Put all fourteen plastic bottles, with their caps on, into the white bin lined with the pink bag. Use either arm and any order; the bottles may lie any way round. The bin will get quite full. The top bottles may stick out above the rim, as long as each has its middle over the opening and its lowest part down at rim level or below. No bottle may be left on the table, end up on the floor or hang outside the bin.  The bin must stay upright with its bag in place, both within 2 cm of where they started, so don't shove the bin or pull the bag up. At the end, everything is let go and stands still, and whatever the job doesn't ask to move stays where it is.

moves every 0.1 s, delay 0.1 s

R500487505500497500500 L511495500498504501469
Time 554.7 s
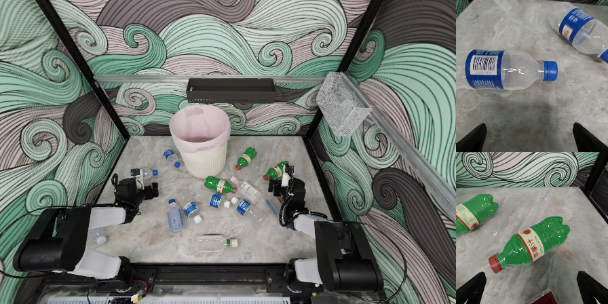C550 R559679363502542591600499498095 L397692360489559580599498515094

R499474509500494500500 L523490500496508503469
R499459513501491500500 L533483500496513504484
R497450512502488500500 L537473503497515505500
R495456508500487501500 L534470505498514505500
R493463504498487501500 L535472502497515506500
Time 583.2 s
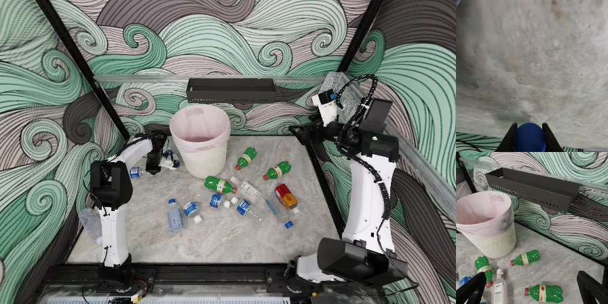C550 R557598366445536576581501558095 L402690378468595506513510401029

L503484505505501499490
L501486504504500499490
L500491504
L500497502
hold
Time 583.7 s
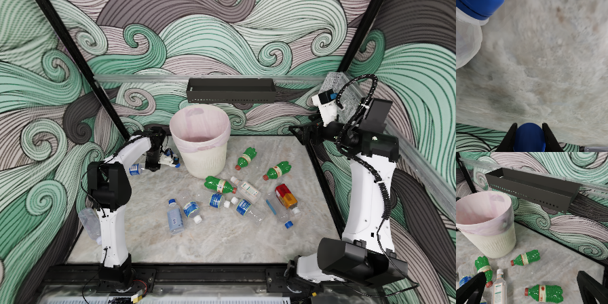C550 R557598366445536576581501558095 L403685380469595510513515402029

L499503499
L499502499
L499502499
L499502499
L499502499
L499502499
L499502499
L499502499
L500502499
L500502499
L500502499
L500502499
L500502499
L499485497503499497507
L498468494506498493500
L500445491512498489500
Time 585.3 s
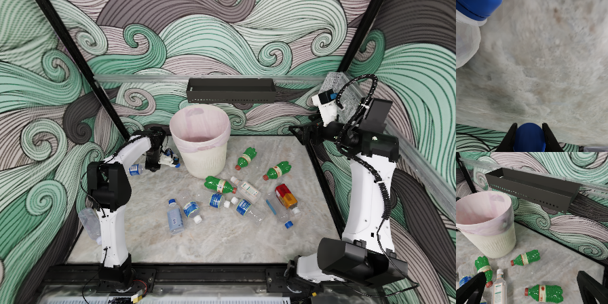C550 R557598366445536576581501558095 L403684379471595510513514402029

L499427490516497486500
L504422488518497484500
L510425489518497483500
L520432491518498482500
L526433495518498481500
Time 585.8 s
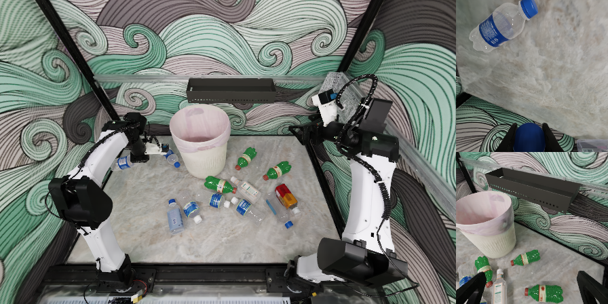C550 R557598366445536576581501558095 L403654373487594531522533408029

L532430501521497481500
L537426504523497481500
L541425505523497481500
L545425505524498480500
L545425506524498480500
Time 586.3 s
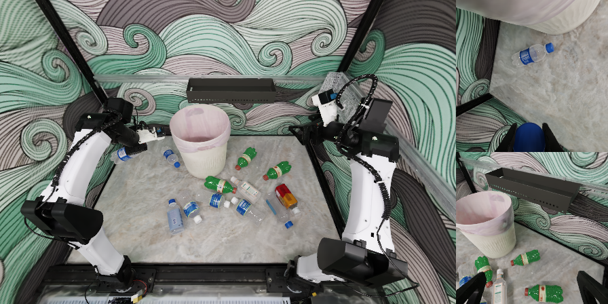C550 R557598366445536576581501558095 L415629372504585553534549420029

L543425506524497480500
L543421509526497479500
L542419509527497478500
L542420511527498478500
L543419513527498478500
